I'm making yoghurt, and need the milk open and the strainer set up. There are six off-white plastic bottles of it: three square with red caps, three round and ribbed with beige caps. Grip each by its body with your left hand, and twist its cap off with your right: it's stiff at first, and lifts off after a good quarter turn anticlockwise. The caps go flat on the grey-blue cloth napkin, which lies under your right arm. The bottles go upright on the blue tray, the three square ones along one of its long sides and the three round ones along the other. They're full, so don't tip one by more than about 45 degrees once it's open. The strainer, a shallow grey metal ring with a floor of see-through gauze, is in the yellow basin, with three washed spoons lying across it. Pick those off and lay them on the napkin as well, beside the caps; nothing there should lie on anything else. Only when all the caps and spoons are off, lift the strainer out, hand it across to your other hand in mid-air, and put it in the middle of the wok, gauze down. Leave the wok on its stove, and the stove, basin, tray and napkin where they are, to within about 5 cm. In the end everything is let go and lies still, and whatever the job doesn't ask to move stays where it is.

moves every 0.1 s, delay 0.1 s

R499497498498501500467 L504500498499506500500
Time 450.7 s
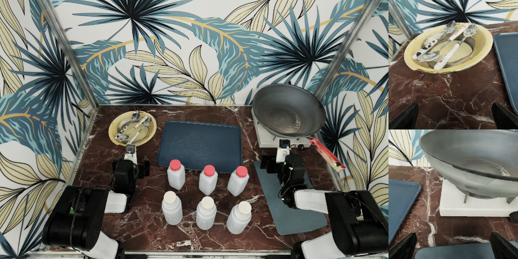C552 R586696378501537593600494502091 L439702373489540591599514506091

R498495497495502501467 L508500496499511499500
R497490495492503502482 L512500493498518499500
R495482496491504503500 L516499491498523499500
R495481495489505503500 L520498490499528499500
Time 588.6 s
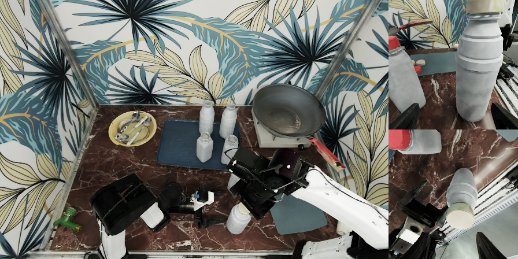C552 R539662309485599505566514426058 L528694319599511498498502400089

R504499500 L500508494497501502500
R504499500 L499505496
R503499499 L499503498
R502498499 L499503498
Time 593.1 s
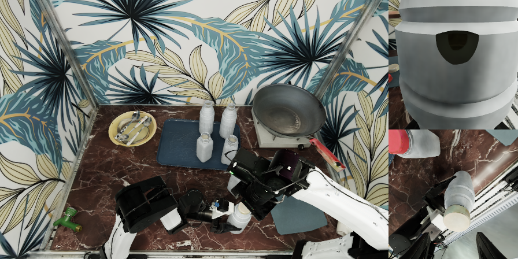C552 R540663309487599506566513426058 L543699310598512486486499401058

R505519500494499490500
R506520499494499489500
R507519499494499489500
R507516498495499491500
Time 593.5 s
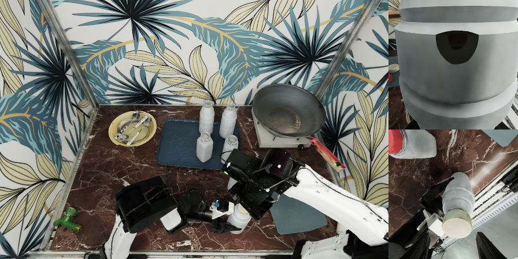C552 R540666309492600503567508426058 L543699310598512486486499401058

R507513499496499493500
R507510498497499494500
R507509499497499494500
R507509499497500494500
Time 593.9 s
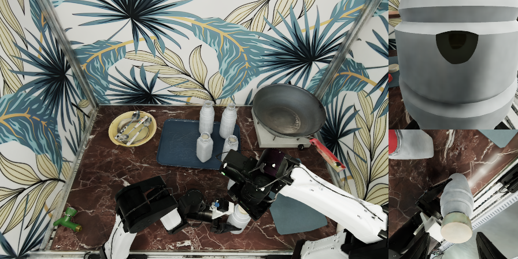C552 R540667309494600502567505426058 L543699310598512486486499401058

R507509499497500494500
R506508499497500495500
R505505499498499497500
R503502500
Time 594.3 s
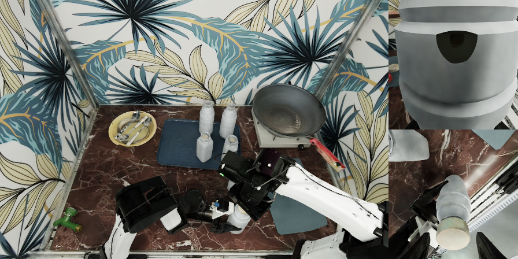C552 R541669309498600499567501426058 L544699310598512486486499401058

hold
hold
hold
R501500502500501500460
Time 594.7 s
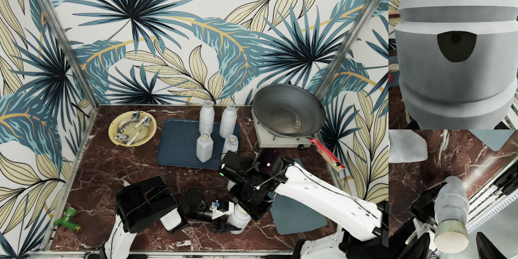C552 R541669309499600499568500427058 L544699310598512486486499401058

R502500504500501500460
R502500503500500500460
R502500502500500500463
R502500502501480499463
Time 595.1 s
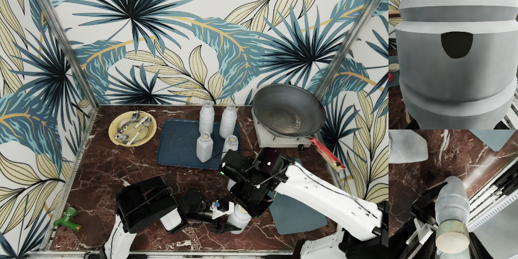C552 R542669310499600498568500427038 L544699310598512486486498401058

R501500502501458500463
R501500501501440500490
R501500501501430500490
R500500501501425500490
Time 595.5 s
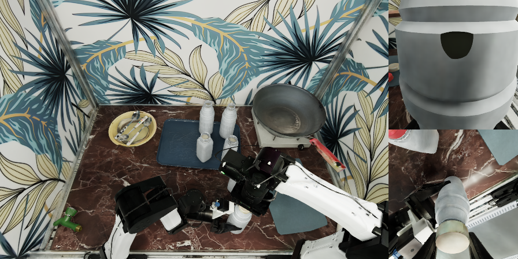C552 R542669310499600498593500462038 L544699311598513487487498401058

R500500502501424500490
R500500502501423501490
R499500502501422501490
R498500502501422501490
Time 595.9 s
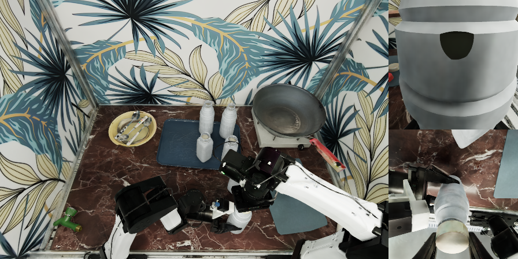C552 R543669310500600497597500525038 L544699311598513487487498401058

R498500502501422501490
R497496502502444503490
R497492502503465504490
R496487502504481506490
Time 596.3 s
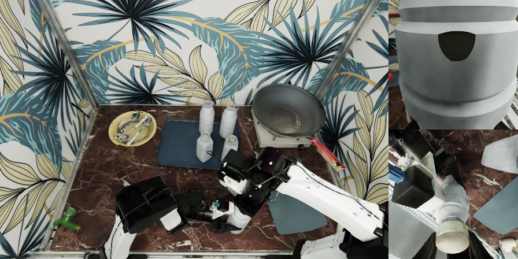C552 R543668310501600498560501580038 L544699310598513487487498401058

R496482502506490509490
R496483502505495508490
R495484502505497508490
R495487502504499506490
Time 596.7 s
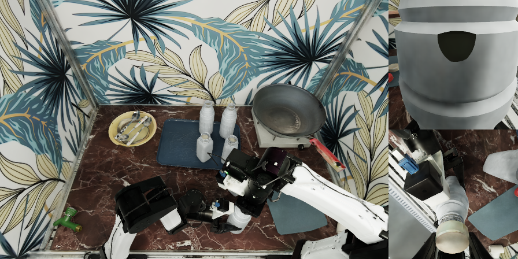C552 R543667310498600500553501585038 L544699310598513487487499401058

R495491502503499505490
R495491502503500505490
R495491502503500505490
R495492502502500505490
R496494502502500504490
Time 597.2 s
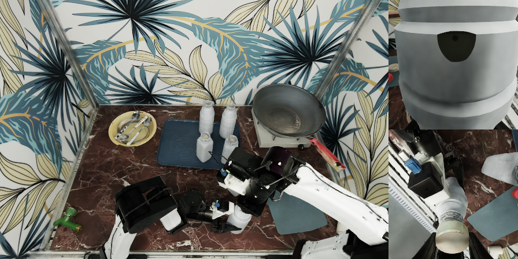C552 R543665311496600502553501585038 L544699310598513487487499401058

R497497501
R497500500
hold
hold
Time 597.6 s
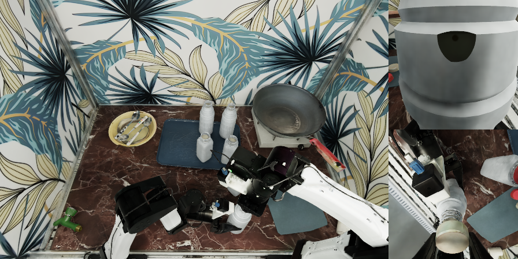C552 R543664311494600503553501585038 L544699310598513487487499401058

hold
hold
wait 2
R509500505501500501490
R517499510503500502490
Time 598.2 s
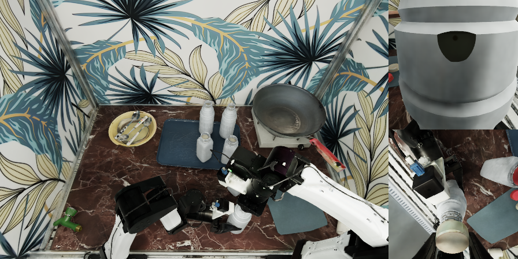C552 R543664311494600503552500585038 L544699310598513487487499401058

R527501516504501504490
R532503518505501504490
R533509519503502503490 L502489501503501495490
R530515519501503502490 L504479501505501492490
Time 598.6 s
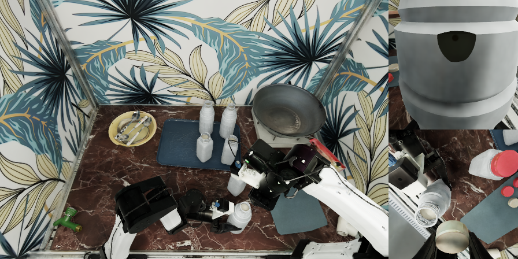C552 R552663316490599509557499582038 L544699310598513487487499401058

R524520517499504501490 L504464501507500489490
R520522515498504500490 L505449501509500486490
R513519512498503500490 L505442503509499485490
R515520513498506500490 L501436512510495485490
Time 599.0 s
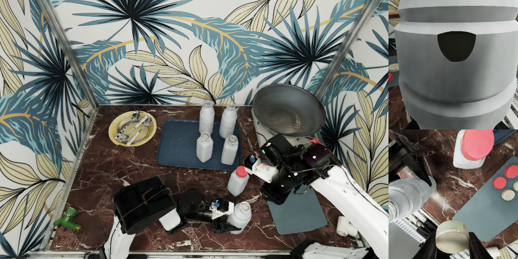C552 R562669322491599509564499577038 L543697310598512487487499401058

R519523514498509500490 L497437519509492486490
R523528515497511500490 L490449530507488489490
R524529516497512500490 L485459538505485491490
R523528517497512500490 L481469546505483492490
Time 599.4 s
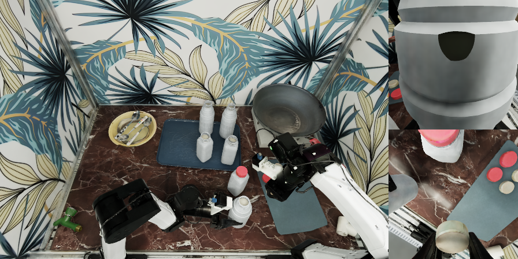C552 R570676326494600507573500569038 L541686313599506491491504401058

R522529518497512500490 L479472546504483493490
R522531518496511499490 L479470544506484492490
R523532518495512499490 L478467542507484491490
R524532518495512499490 L478465541508484490490
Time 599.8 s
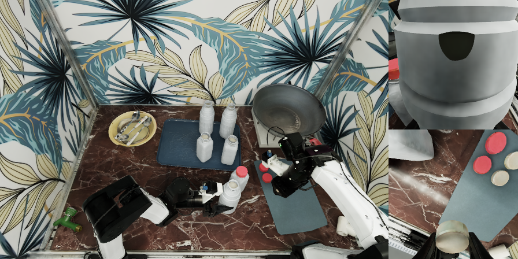C552 R578684331496600506583500556038 L534687326599509507507502400058

R524532518496512499490 L477465541509484490490
R525532518496512499490 L475465541509484491490
R525532518496512499490 L474464541510484491490
R525533517496513499490 L473464540510484491490
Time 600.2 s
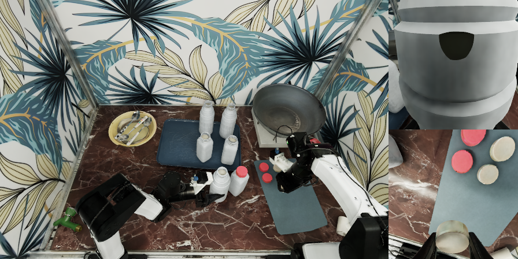C552 R587692338497600503590501543038 L526687336597510521521501402058

R525535515496512498490 L473465540511484491490
R521538512496511498490 L473467539511484492490
R519541511496510498490 L472466539511484492490
R512545507497507499490 L471464539512484492490
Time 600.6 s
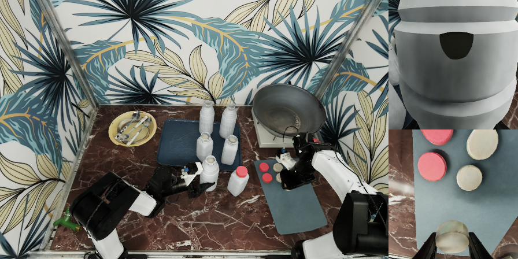C552 R594702343498600500595501532038 L517686347593510535536501407058

R507547504498505499490 L470464539512484492490
R503534501499503499490 L470464538512484492490
R502519502 L470463538513484492490
R502508502 L470463539513485493490
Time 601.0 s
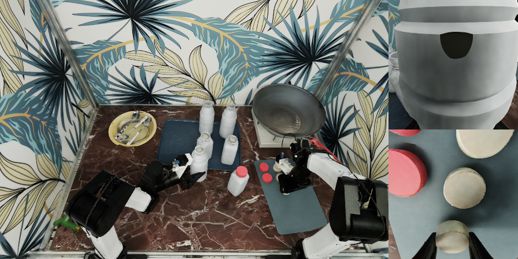C552 R596713344499600498596502529038 L507687357587511549549501413058

R501506500 L471463541514485493490
R501506496498502500490 L472463543514485493490
R501506495497502500490 L474462546514485493490
R501506494497502500490 L476462549515485494490
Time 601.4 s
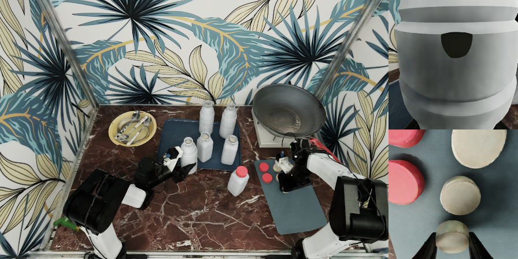C552 R596714345499600501596501528038 L498687365579511560560501420058

R500505495497501500490 L477462551515485494490
R500504496 L481463553515485494490
R500502498 L483463553514486495490
L487464554514487495490
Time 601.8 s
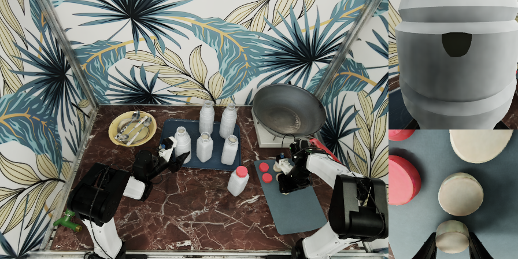C552 R597715344499600498596501527038 L492686377571509569570502428058

L488464554513487495490
L491466555513488495490
L492468555512488495490
L494469555511488495490
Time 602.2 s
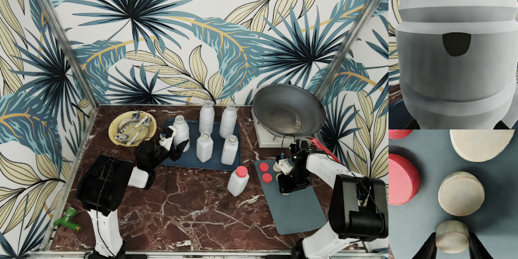C552 R597715344499600498596501527038 L490686391565508576576502435058

L494468554511488495490
L495467554511488495490
L496467554512488495490
L497468553512489495490
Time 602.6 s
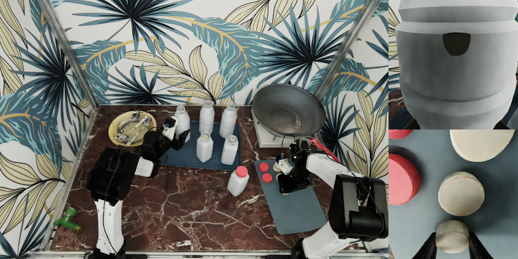C552 R597715344499600498596501527038 L490687404559508580581502441058

L498469552512489495490
L501475548512490495490
L504479544512490495490
L503487532509492496490
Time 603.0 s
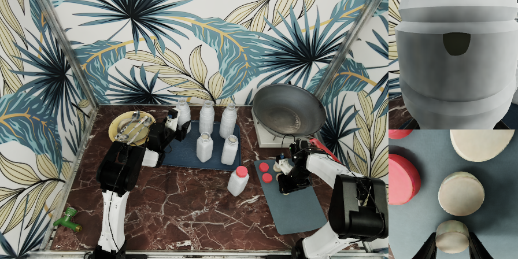C552 R597715344499600498596501527038 L491690418553508585585501447058

L500492520507494497490
L500483512508496497490
L501479511509497497490
L501481510508497497490
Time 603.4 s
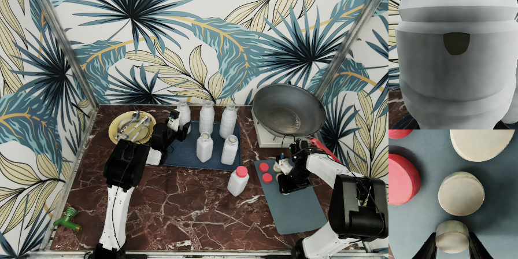C552 R597715344499600498596501527038 L490698421549513586587500451058

L501486510507497498490
L501488510506497498490
L501492509505497498490
L501494509504497499490
L500498508503497499490
L500501508502497499490
L500504507501497500490
L500506507500498500490
L500507507
L500507507
L500506507
L500506507
L499507507
L499506506
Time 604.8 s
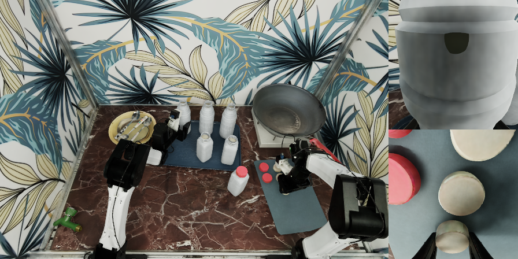C552 R597715344499600498596501527038 L491698422548512587587500451058

L499506503
L499506502
L498506501
L498506500
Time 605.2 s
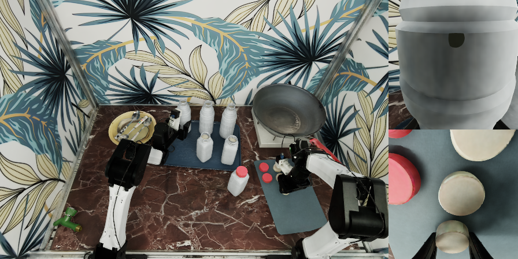C552 R597715344499600498596501527038 L491698423548511587588501452058

L498506500
L499506500
L499506500
L499506500
L499505499
L499505499
L500505499
L500505499
R500499500500500500521 L500502499498500500522
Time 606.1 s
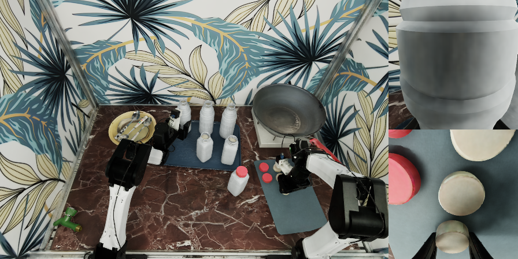C552 R597715344499600498596501527038 L491698423547511587588500452058

R500499500500500500521 L500499499498500500522
R500490500500500500519 L495497490499498500519
R500482501 L492489481501498500500
R499471502 L486481470503497499500
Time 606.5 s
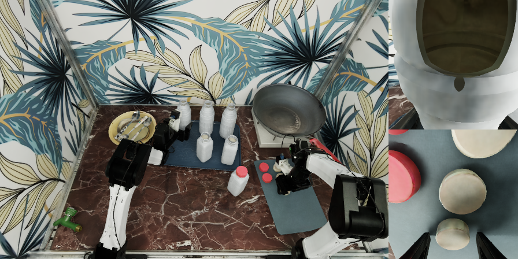C552 R596715343499600496596502527058 L490703422545517588589499454079

R499460506503501500500 L482464466507497498500
R494455506504503500500 L486445465513499496500
R490454503504504500500 L491437465516502495500
R483458500503507500500 L498444462516506494500
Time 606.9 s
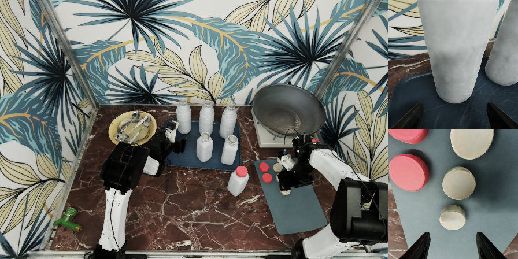C552 R596706344499600497597502526058 L485708410542525587590498457079

R477461499502508501500 L503453460514509495500
R474464500502511501500 L508459458512512495500
R474464501503513501500 L513460457512515495500
R473465501504514502500 L519460456513516495500
